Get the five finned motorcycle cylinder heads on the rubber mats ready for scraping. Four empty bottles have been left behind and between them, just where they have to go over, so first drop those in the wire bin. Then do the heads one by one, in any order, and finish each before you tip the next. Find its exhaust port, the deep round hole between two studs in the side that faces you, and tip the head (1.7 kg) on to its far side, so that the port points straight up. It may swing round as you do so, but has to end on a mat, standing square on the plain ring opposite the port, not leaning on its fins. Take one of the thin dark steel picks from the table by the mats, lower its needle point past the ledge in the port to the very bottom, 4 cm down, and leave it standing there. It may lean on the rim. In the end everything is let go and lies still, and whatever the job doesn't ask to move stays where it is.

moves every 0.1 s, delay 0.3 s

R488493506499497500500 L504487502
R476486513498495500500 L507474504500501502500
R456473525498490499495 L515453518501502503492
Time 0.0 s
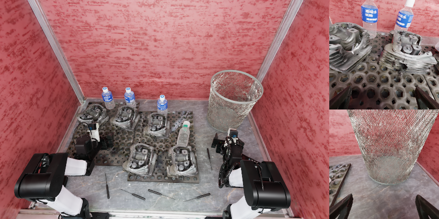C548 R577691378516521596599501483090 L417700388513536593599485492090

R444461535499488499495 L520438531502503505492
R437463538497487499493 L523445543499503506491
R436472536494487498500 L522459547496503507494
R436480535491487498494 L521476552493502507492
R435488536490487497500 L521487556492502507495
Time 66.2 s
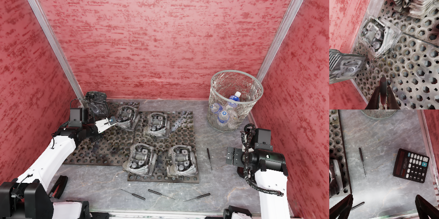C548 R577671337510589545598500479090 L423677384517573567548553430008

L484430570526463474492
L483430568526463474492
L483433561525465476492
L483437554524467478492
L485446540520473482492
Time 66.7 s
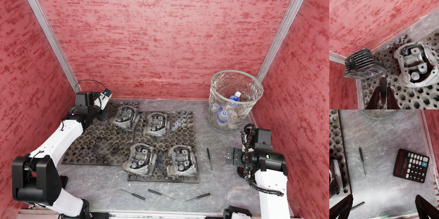C548 R577671337510589545598500479090 L419664409502557582585542469008

L486452531518478485492
L489461518514485490492
L492467510511490494492
L495472505509494497492
L496474505508496499492
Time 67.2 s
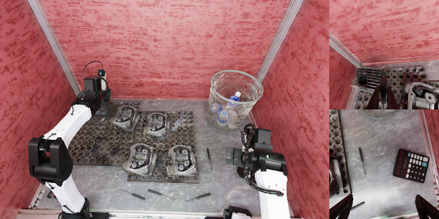C548 R577671337510589545598500479090 L416653426485545588597523505008

L497474505508497500492
L498474505508498500492
L498477504507499500492
L499484503505499500492
L499491502503500500492
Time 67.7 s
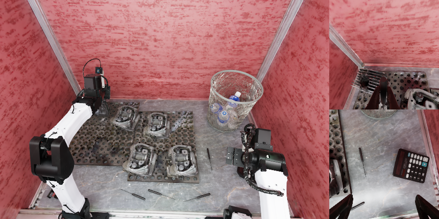C548 R577671337510589545598500479090 L415651427481542589597520512008

L500495501
L500497500
hold
hold
hold
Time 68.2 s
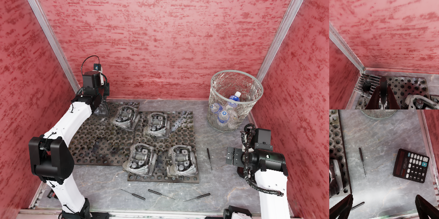C548 R577671337510589545598500479090 L415646428480538590597519514008

L491500508
L482501516501501500492
L469504530502501501492
L455511539
L453514541500502502492
L458513539500503502492
L474512524500504501492
